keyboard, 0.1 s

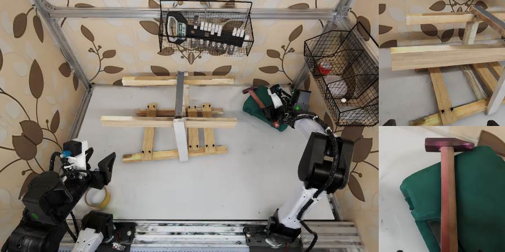R 360 755 599, -23 64 73, 92 -9 37, 53. L -257 559 271, 26 28 92, 97 -7 -25, 68. Camera 873, 0 83 55, 100 0 0

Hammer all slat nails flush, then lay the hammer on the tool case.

R> f1 x1
